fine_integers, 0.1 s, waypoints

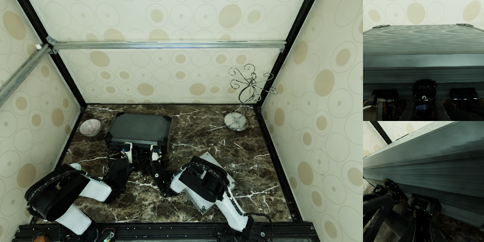R 338 110 49, 81 50 -31, 35 -83 -43, 17. L 345 171 81, 94 -12 -32, -13 -99 -1, 24. Camera -120 -54 892, 64 -1 -77, -1 -100 1
33776,11040,4897,-21529,-879,-13686,1665,34474,17118,8051,24878,-1649,17952,2446

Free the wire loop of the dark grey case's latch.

34365,10633,5486,-21432,-752,-14069,0,34758,16722,8180,24499,-1789,18160,3982
